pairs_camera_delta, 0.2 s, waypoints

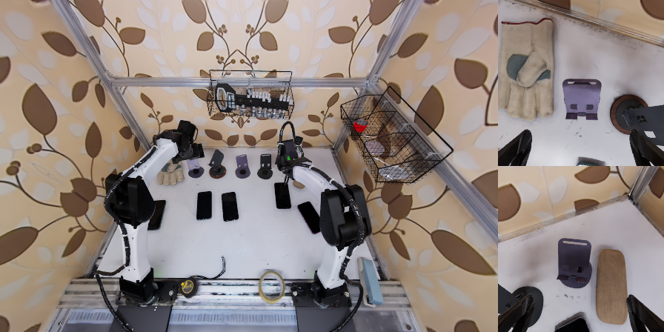R 208 -26 857, 34 -15 93, 91 32 -28, 91. L -285 -45 871, -17 17 97, 95 -24 21, 92. Camera 801, 0 -64 -77

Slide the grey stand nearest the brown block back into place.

R: position x=-3 y=+1 z=-1 rotation rx=-0.6 ry=-0.1 rz=-0.5 grip=+1 | L: position x=+0 y=+1 z=+1 rotation rx=+0.1 ry=+0.5 rz=+0.0 grip=+1
